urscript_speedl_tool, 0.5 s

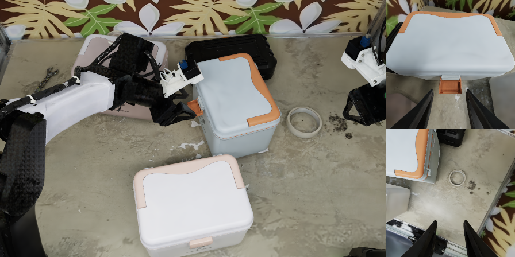R 318 550 394, -16 93 32, 90 1 43, 49. L -12 660 485, 71 67 21, 29 -1 -96, 59. Camera 789, 0 84 54, 100 0 0

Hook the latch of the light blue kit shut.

speedl(in_tool([0.000, 0.000, 0.000, 0.00, 0.00, 0.00]), a=5) # right
rq_move(128) # right
speedl(in_tool([-0.007, 0.003, 0.019, -0.01, 0.36, 0.01]), a=5) # left
rq_move(98) # left
